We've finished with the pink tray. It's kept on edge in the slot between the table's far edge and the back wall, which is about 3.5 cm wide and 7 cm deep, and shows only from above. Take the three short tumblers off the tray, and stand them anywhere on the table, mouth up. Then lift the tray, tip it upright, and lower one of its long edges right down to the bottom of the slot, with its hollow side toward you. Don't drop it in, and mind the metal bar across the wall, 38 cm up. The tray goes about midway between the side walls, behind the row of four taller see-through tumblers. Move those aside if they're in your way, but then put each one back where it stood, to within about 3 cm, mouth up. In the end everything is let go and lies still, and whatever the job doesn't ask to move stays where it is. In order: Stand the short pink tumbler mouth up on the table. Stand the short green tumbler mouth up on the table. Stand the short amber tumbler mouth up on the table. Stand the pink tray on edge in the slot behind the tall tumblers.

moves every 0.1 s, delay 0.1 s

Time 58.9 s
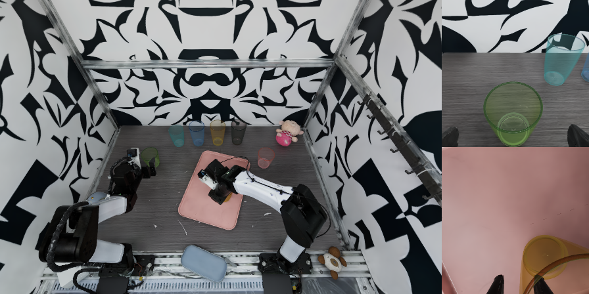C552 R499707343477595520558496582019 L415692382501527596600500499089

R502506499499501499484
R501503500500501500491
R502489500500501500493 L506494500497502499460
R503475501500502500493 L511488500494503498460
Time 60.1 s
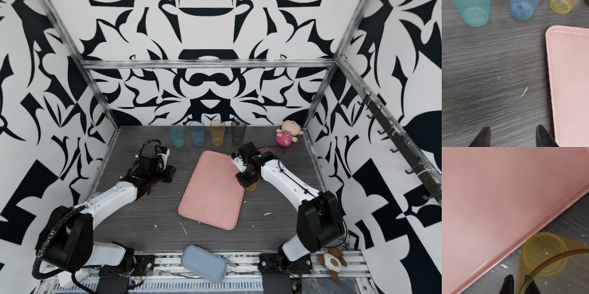C552 R534700356488596525585497553007 L450701370528572564595487473036

R571496499502519500493 L516533398447507512500
R556496497503515500493 L502524407454504513500
R529494497503507501493 L490518432467500511500
R512493499504501501493 L486513452477498508500
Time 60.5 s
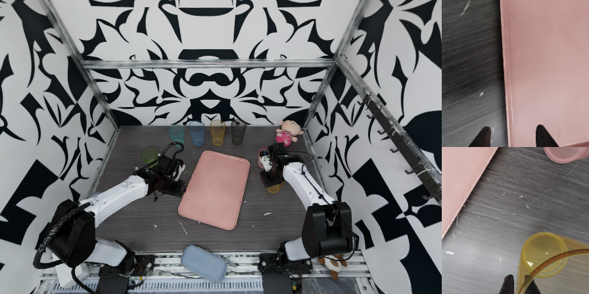C552 R558702356495596526595497530007 L460707347527593527593482468036

R502491502504499501493 L486511468484498506500
R500491501504498500493 L489508476488498505500
R501490501504499500493 L491507479490499504500
R501490501504499500493 L491506481491499503500
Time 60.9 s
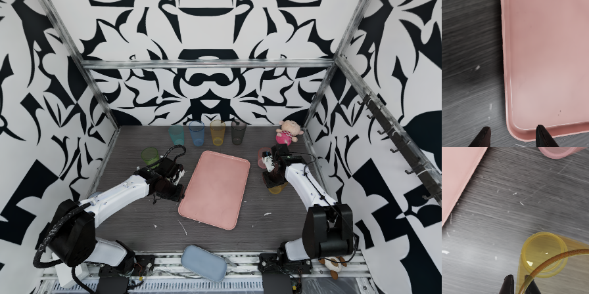C552 R559702356494596526595497530007 L459708342523596518594483470036

R501492501 L492505484492499503500
R501496501 L494504487494499502500
L495504491496499502500
L497503494
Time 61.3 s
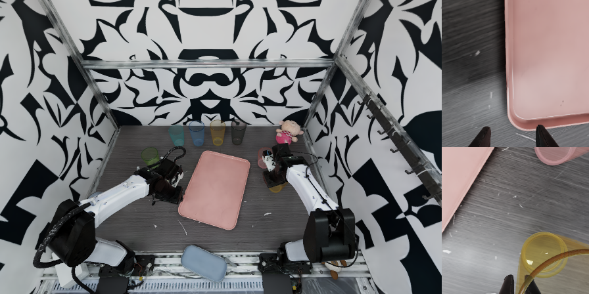C552 R559700356494595529595496531007 L457709339521597513595483472036

L498502497
L499502498
L499501499
hold
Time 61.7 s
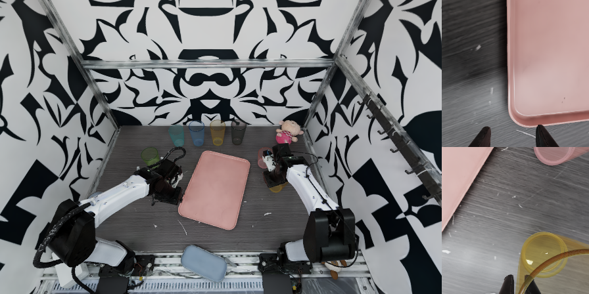C552 R559700356494595529595496531007 L457709338520597512595483473036

hold
hold
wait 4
R500505500 L502507501500501500500
R501509500 L503513503
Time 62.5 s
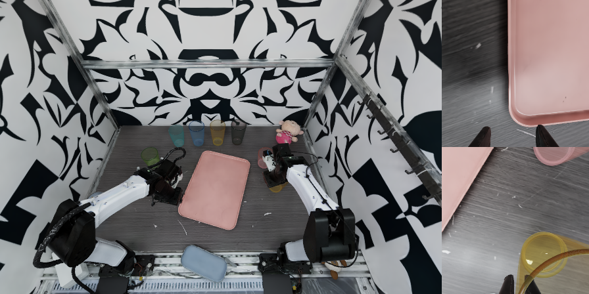C552 R559700356494595530595496531007 L456710337520597511595484473036

R502517499 L504524504500502499500
R502523499 L505533506
R501524500 L504532507
R500522502 L505527508502502499500
